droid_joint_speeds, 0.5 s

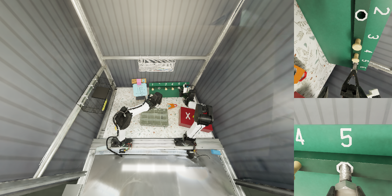R joints -11 102 56 34 -20 -2, 517 -344 182, 96 17 -21, 16 -99 -5, 23. L joints -49 109 84 0 -15 -107, 407 -95 206, 77 -48 -42, 44 -8 89, 34. Camera -147 49 897, 61 1 -79, -1 -100 -2

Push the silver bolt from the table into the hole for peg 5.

[0.14, 0.04, 0.04, 0.00, 0.34, 0.02, 1.00, 0.00, 0.00, 0.00, 0.00, 0.00, 0.00, 0.64]
